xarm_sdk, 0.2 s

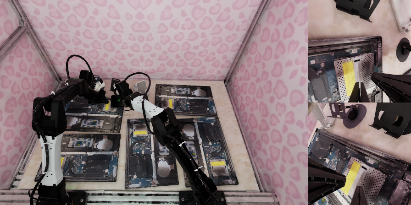R 509 142 52, 41 61 -68, 40 -79 -47, 0. L 508 184 57, 23 -48 -84, -13 -88 47, 0. Camera -139 -80 882, 62 -2 -79, -1 -100 2
right.set_servo_cartesian([508.8, 142.2, 51.7, -145.1, -34.5, 5.2])
right.set_gripper_position(0)
left.set_servo_cartesian([507.7, 183.7, 56.9, 151.1, -15.3, 0.1])
left.set_gripper_position(0)

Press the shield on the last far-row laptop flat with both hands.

right.set_servo_cartesian([508.4, 141.9, 54.5, -145.1, -34.8, 5.1])
